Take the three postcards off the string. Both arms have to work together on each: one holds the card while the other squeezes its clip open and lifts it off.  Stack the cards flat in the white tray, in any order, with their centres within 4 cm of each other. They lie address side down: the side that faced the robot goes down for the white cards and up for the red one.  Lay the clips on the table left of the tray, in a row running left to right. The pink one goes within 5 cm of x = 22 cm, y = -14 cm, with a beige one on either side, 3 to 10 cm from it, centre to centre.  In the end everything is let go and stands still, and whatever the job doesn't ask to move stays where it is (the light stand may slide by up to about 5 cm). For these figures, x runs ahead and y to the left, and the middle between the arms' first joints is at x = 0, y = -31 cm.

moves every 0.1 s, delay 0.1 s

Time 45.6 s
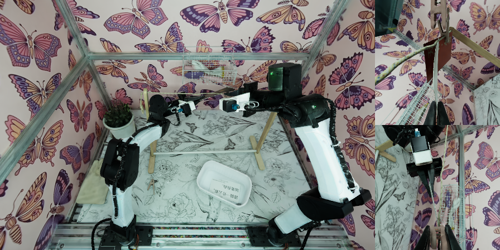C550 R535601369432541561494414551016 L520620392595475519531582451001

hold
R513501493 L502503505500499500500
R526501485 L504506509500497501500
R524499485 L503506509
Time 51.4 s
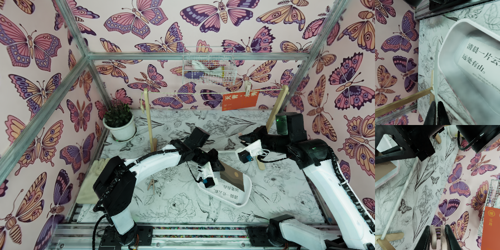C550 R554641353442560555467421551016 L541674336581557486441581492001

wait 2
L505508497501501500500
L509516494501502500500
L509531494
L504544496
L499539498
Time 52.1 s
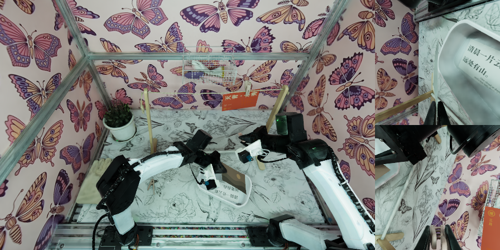C550 R554641353442560555467421551016 L544678335581557484442581494001

L499534501
L501528502
L500527502
L499527501
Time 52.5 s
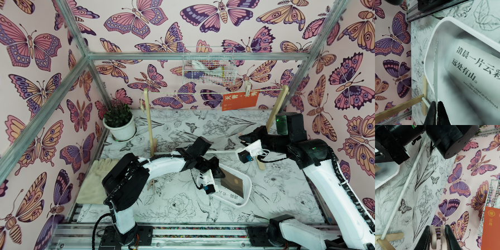C550 R554641353442560555467421551016 L544689334580557484441581493001

L499520500
L499514500
L498510500501500500518
L497509499501500501518
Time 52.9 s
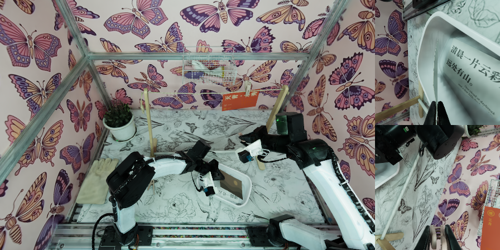C550 R554641353442560556467421551016 L544693335581557484442581494003

L497509498500500501513
L496508498
L496508498
L496508498
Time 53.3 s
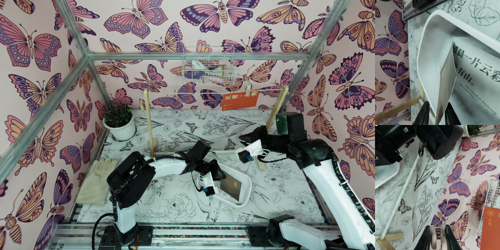C550 R554641353442560556467421551016 L544693335581556484442582495018

L490513500501495508500
L484517503502491514500
L479520507504487520500
L476519508505484522500
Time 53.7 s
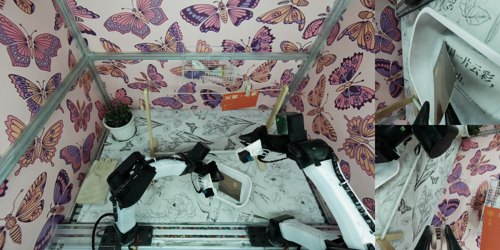C550 R554640353442560556467421551016 L542698335577562487437577493018

L472498506504487517509
L470476505503490511509
L469459504502493505505
L475463503501495503500
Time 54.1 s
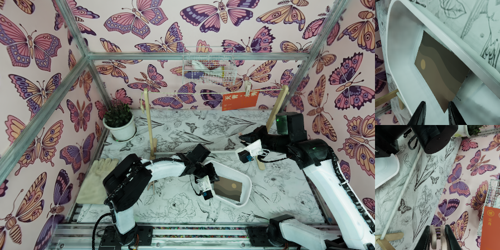C550 R554640353442560556467421551016 L536699335568573495427567490026

L478463505500495502500
L481460504499495501500
L481451504499495500500
L485455504500496499500
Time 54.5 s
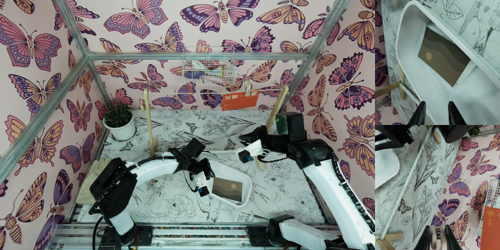C550 R554641353442560556467421551016 L530690336567574497426566486026

L487453506496493494500
L489455508492490491500
L490459507491490491500
L495455510490487488500
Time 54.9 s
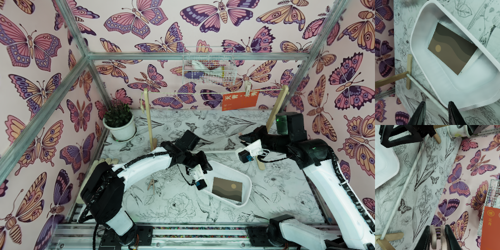C550 R554641353442560556467421551016 L526680339570572500430568479026

L498453510489485485500
L498452513486482483500
L499448516486481481500
L500447517486480481500
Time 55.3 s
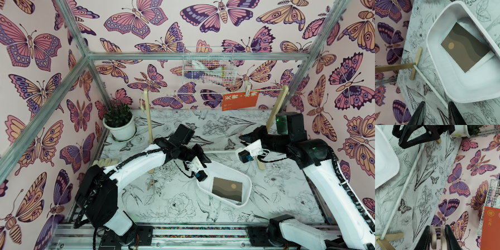C550 R554641353442560556467421551016 L525671343577564502442571461026

L501447517486480480500
L500446517486480480500
L500445518486480480500
R490511497499499497500 L499450516488482481500
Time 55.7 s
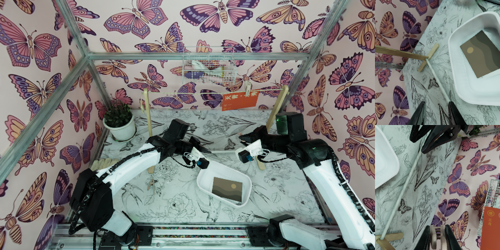C550 R554641353442560556467421551016 L525661348584553509462571441026

R481523493499499494500 L499454515490483483500
R474534492498499491500 L498456514491485484500
R485532496498502491500 L497464510494488488500
R488530500500505491500 L496465511494488488500
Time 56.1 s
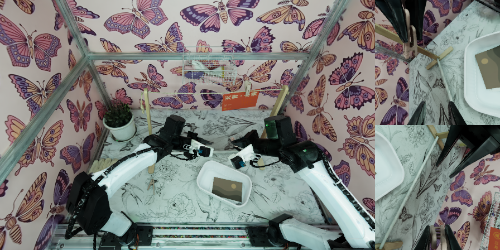C550 R546646349441563550460423550016 L525653352589544516480567428026

R486531502501505490500 L496464511494487488500
R480539499501504488500 L495460513494485487500
R486532501500504490500 L494464512496487489500
R488532503501506490500 L494463513497487489500
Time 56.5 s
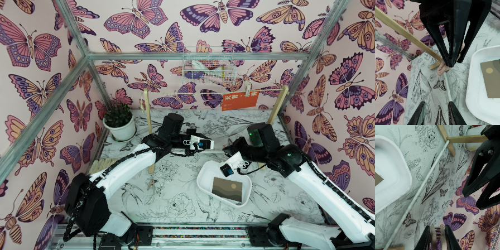C550 R539654346445569548452428550016 L526649354590539520491561421026

R486531502502505490500 L494462515496486488500
R480538499502504489500 L493459516495484487500
R486532500501504490500 L493460514498486489500
R488531502502505490500 L493457514498486488500
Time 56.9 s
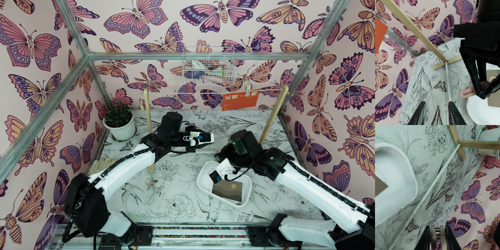C550 R531663344451574546446433550016 L526646356590535525503554416026

R486530501502505490500 L493454515498485487500
R480536498502504489500 L493451516497484486500
R486532498501503490500 L493454513499486488500
R488532499502504490500 L495452514499486487500
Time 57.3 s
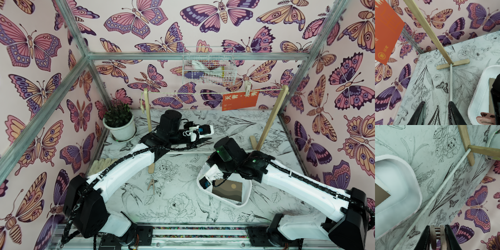C550 R524672342457578545439438550016 L525642360589532533515546413026

R486531499502504490500 L496452516498485487500
R480536497502503489500 L497450519497484486500
R485529498502502491500 L498456516499487488500
R483522501503502491500 L501466513500490490500
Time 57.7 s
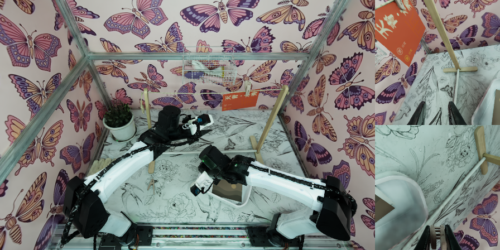C550 R517683339465583543433446551016 L525634364587527541529540413026

R478517502504502491500 L504477513500493493500
R469521500504501489500 L506480513501494495500
R479519499503501490500 L504479511502495495500
R482518500502502487500 L503477510503495495500
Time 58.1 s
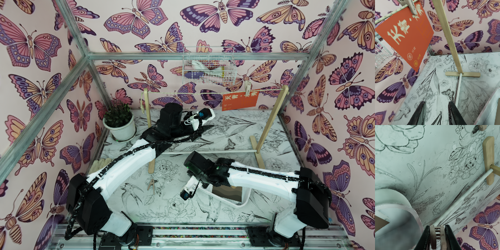C550 R507690338471586542428451549016 L526632366586525543533536413026

R481515501502502485500 L503477510503495495500
R472517500502501483500 L506476512503495495500
R483518497502500485500 L504477510503495495500
R488521496501500483500 L504478510503495495500
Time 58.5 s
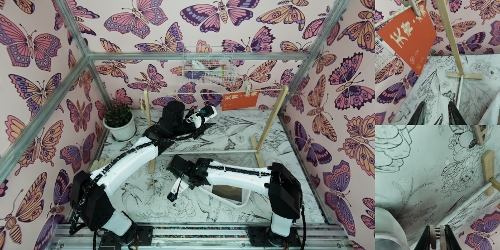C550 R495694338477588542424457548016 L528631368586525544535535413026

R489522497501501482500 L504477510503495495500
R481522499501500482500 L505476512504495495500
R488521497501500483500 L504477510504496496500
R499524496501500484500 L503478509504496496500
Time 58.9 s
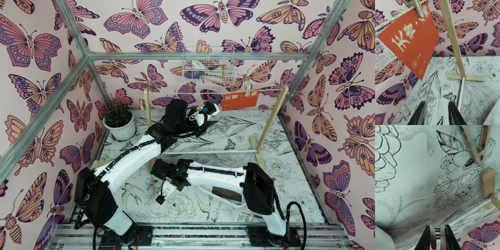C550 R484699338486590540419466548016 L530630370586525545536534413026

R506523499502501487500 L502478508503496496500
R507522500502501489500 L502479507503496496500
R506521500502500490500 L502480507503496496500
R504518500502500491500 L501482506502496496500
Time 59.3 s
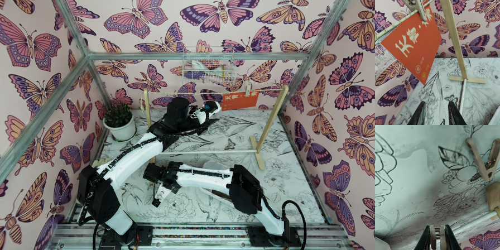C550 R481705337492592539417472548016 L532629372586524546537534413026

R504515500503500492500 L501482506502496496500
R505513500503500493500 L500481506503496496500
R506513500503500492500 L500480505503496496500
R505513501503500493500 L500480505503496496500
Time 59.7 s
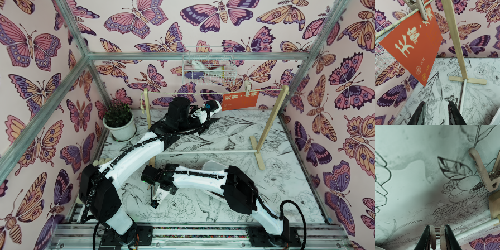C550 R480708337494592539416474548016 L532629373586524546537534413026

R504514502503500493500 L501480505503496496500
R507512501502500493500 L500481505503496496500
R508509501503500493500 L499482505503496496500
R509507501503500493500 L499482504503496497500
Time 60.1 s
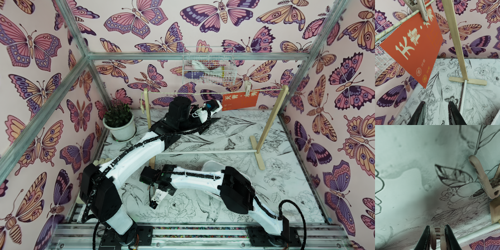C550 R478711337494592539416475548016 L533629373586524546537533413026

R510506501503499493500 L499481504503496497500
R510506501503499493500 L499481504503497497500
R511507500502499493500 L498484503503497497500
R510507500502499494500 L498492502502498498500
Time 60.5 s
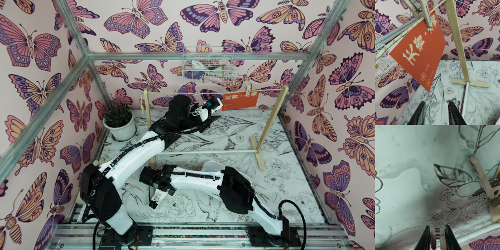C550 R478711337495592540416475548016 L533626374585522548539534415026

R508505500501499495500 L499496501
R506504500501500497500 L499497500
R504503500 L500498499
R503503499 L500498499
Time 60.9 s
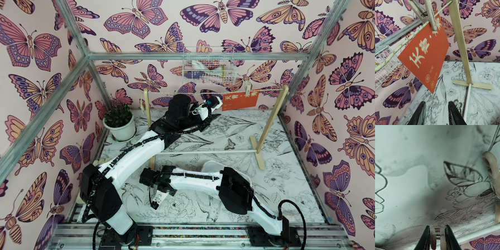C550 R480711337499591541415477548016 L533625374584520550541535416026

R502503499
R501502499
hold
hold
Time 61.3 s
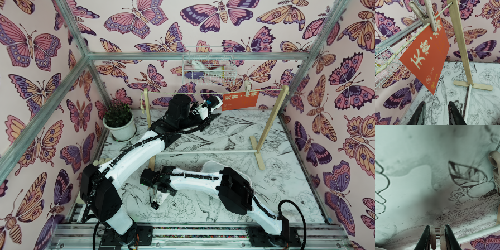C550 R481712337500591541415478548016 L533624374585520550541535416026

hold
R500501499499500500534
R500500499499500500534
R500500499499500500519
hold
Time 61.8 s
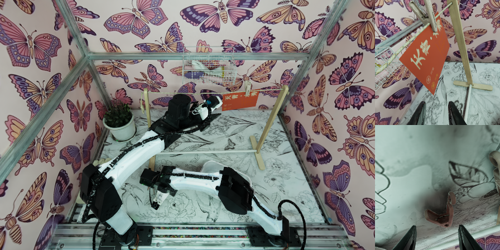C550 R481712337500591541415478548049 L533624374585520550541535416026

hold
hold
R505486500500500501513
R511472501500500502513
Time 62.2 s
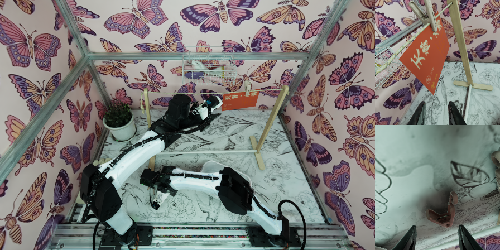C550 R481712337500591541415479548052 L533625374585520550541535416026

R517459502500500503507
R514458503501500505500
R518454504502500509500 L499501501502502496500
R527458507502501510500 L498503502504504491500
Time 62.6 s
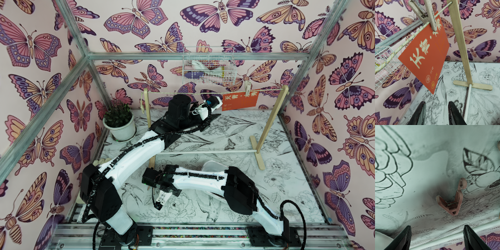C550 R485707336500591541414479547061 L533625374585520550541535416026

R535461508501501511500 L498504503506505488500
R520465510502501512500 L499498503506505489500
R517465511503501514500 L498490505508505487500
R519468510503501516500 L499488505509506485500
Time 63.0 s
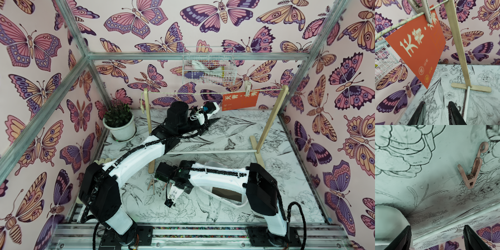C550 R496699336497591541416476549061 L533630374588512547541534415026

R530469509502501515500 L499495506509506484500
R520470510503501514500 L500499506506505487500
R516464511504501517519 L502501508506505487500
R517464509504500518519 L502503509506506487500
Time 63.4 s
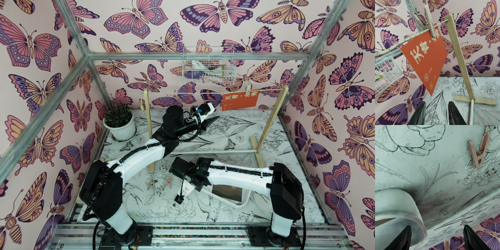C550 R506693337490590542420468550066 L532627374590496543541535416026

R526463508503501519510 L501506511507506486500
R517466509503501517500 L500507510505505490500
R513463509504500518500 L508500512504504492500
R514463508504500519500 L515492514503503493500
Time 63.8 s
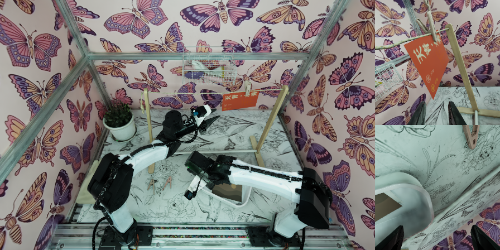C550 R515686338481588543425458552080 L533629377591484538542535416026

R522460508504501521500 L522488519502503494500
R514464508504500518500 L517492517501502496500
R512461507504500519500 L517496512
R513462507504499519500 L517500510
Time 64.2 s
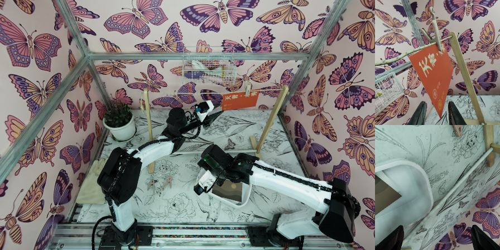C550 R523677340470584546433447552080 L537625380591477535542536416026

R521460507504500521500 L520500512
R523453508505501523500 L516504514500502501500
R521451506505500524500 L511509515501503502500
R520453505505499523500 L507513515502504503500
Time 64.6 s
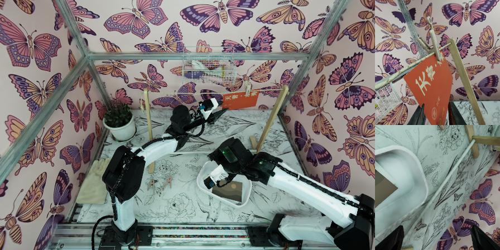C550 R532668342459577549445436554080 L542622381591474532540537416026

R520455505505498522500 L506512514503506504500
R519454504505498521500 L503508517505506503500
R519454504506497520500 L501505520506506503500
R511463500505496516500 L501506516505504503500
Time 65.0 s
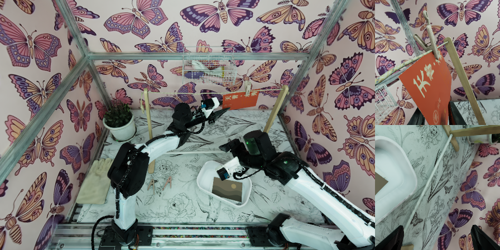C550 R541657345448567552460426555080 L543623383593475526535540415026

R510458501506495514500 L502509512503503503484
R510451503508495513500 L503510509502502502484
R516442507509496513500 L503509510501501502491
R510451504509496510500 L502510511
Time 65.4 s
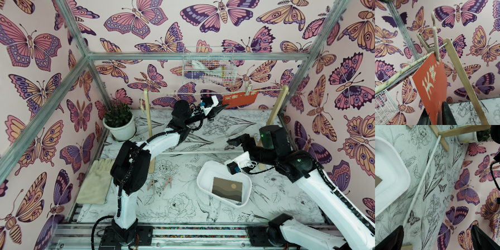C550 R547650347442561554468422554080 L544622384594474522532544416011

R509454502509495508500 L501510511500500502489
R509456503508495507500 L501510511500499502489
R515449507508496507500 L501510511
R511456504509496506500 L502511509
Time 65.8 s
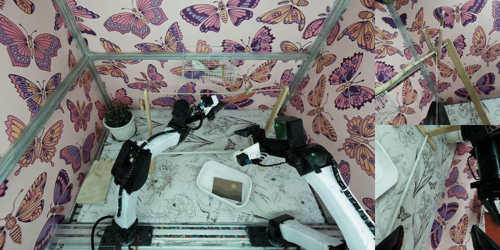C550 R552639350438555556473418551080 L544622385594474521531545416001

R509457502509495505500 L501509510504500502500
R511458501508495505500 L501508512508500503500
R516449506509496505500 L500506513512499503500
R511458502509496505500 L500507510508499503500
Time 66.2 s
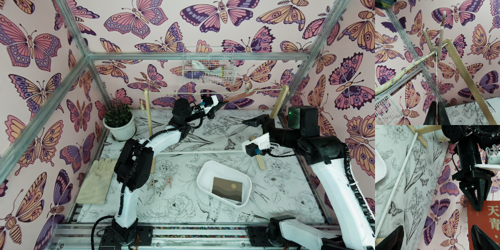C550 R557628354436551558476415547080 L544622387594473519531551420001

R509459499508495505500 L499506510509499502500
R511459499507495505500 L499505511510499502500
R516450504509496505500 L499504512513499502500
R511460501508496504500 L499505510509499502500
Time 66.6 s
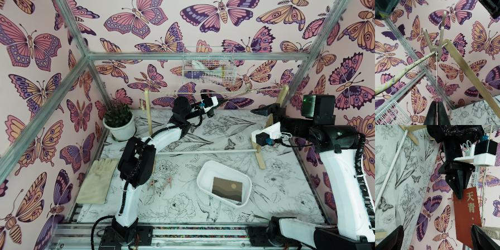C550 R562617358435546560479413544080 L544621389595471515530561427001

R507462500508495504500 L499503510510499502500
R507461503507495504500 L499502510511498502500
R511456508508496504500 L499501511513498502500
R508464505507497504500 L499502509510499502500
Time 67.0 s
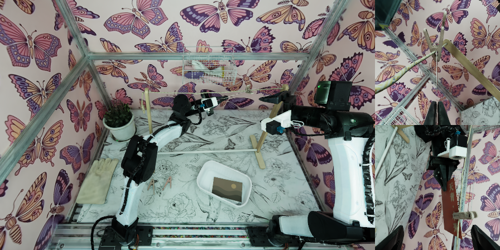C550 R567607362433541561481410539080 L544620391595470511530571436001

R499478505505496503500 L498502508508499502500
R493486505504496502500 L499502507507499502500
R491487510505497502500 L499501507506499501500
R491487510506498502500 L499501507505499501500
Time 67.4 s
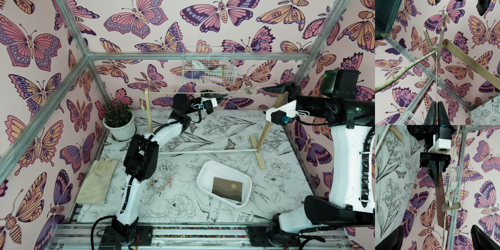C550 R568603366431540561482409538080 L544619393595470507529578445001

R492485508506499502500 L499502506504499501500
R495483508507500502500 L499502506503499501500
R496484508507501501500 L499502506
R497484508507501501500 L499502506501499501500
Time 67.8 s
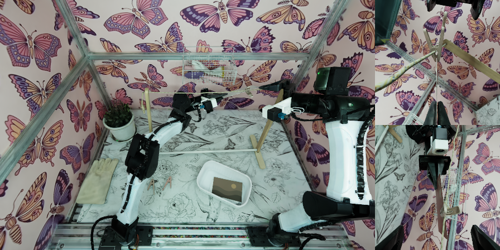C550 R566603370429539559482409538080 L544619394595469505529582450001

R497484508507501501500 L499502505501499501500
R497483508507501501500 L499502505501499501500
R498484505507501501500 L499502505
R499484502506502501500 L499503505
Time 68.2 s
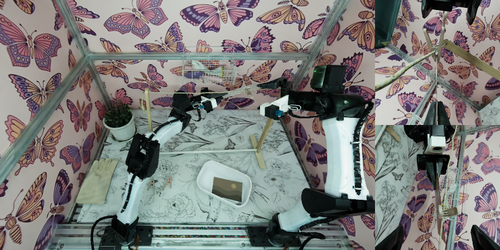C550 R565603373429539559482409538080 L544618394595469504529583453001

R500484500506502501500 L499503504
R500484499506501500500 L499503504
R500484499506501500500 L499503504
R500485498506501500500 L499503504
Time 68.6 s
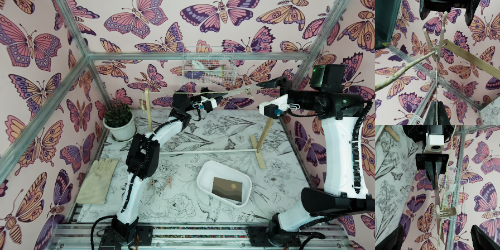C550 R565602373429538560482409537080 L544618394595469504529584454001

R500489498505501501500 L500503504
R500492498504501501500 L500503504
R500494497 L500503503
R500496497 L500503503
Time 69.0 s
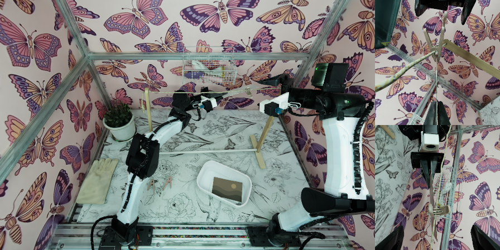C550 R565600374430535562483407534080 L544618394595470504529584454001

R500499498 L500503503
L500503502
R500503501 L500503502
L500502502
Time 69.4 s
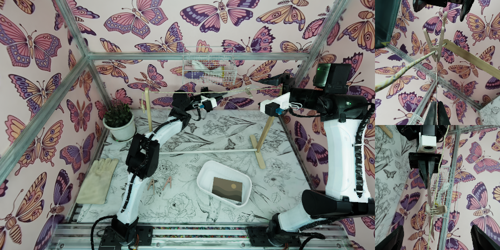C550 R565599373430534562483407532080 L544618395595470505529584453001

L500502502
L500502502
L500502502
L500502502
L500502501
L500502501
L500502501
L500502501
L500502501
R497503510498500501500 L500502501
R494506520497501502500 L500502500
R490507523497501501500
